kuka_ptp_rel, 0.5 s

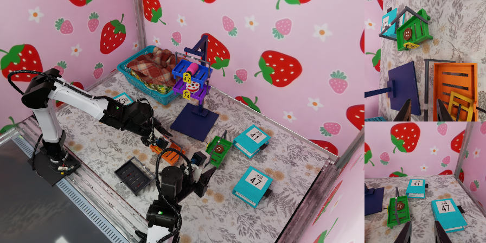R joints 28 24 20 -7 33 6, 252 -274 228, 98 -9 -17, -10 -100 0, 29. L joints -51 96 58 -4 -7 54, 306 -33 121, 56 -50 -67, -76 0 -64, 32. Camera -173 -534 1025, 49 43 -76, 65 -76 -1

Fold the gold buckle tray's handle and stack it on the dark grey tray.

R: GRIP(30.1)
L: PTP_REL {A1 -0.08, A2 5.03, A3 2.14, A4 2.81, A5 0.18, A6 0.49}
